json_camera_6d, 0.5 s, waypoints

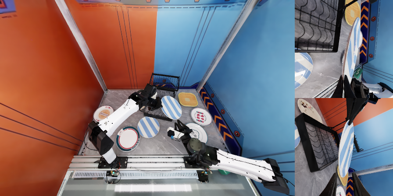R 206 171 605, -23 -67 70, 38 -73 -57, 28. L 100 61 647, 68 28 68, 72 -41 -55, 4. Camera 795, 0 -65 -76
{"right": {"position": [0.206, 0.171, 0.605], "rotation": [-0.895, -0.140, -0.425, 0.384, -0.727, -0.569], "gripper": 0.028}, "left": {"position": [0.100, 0.061, 0.647], "rotation": [-0.127, -0.865, 0.485, 0.724, -0.415, -0.550], "gripper": 0.004}}

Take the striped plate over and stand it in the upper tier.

{"right": {"position": [0.203, 0.171, 0.624], "rotation": [-0.897, -0.125, -0.424, 0.374, -0.727, -0.576], "gripper": 0.028}, "left": {"position": [0.100, 0.061, 0.647], "rotation": [-0.127, -0.865, 0.486, 0.725, -0.415, -0.550], "gripper": 0.000}}
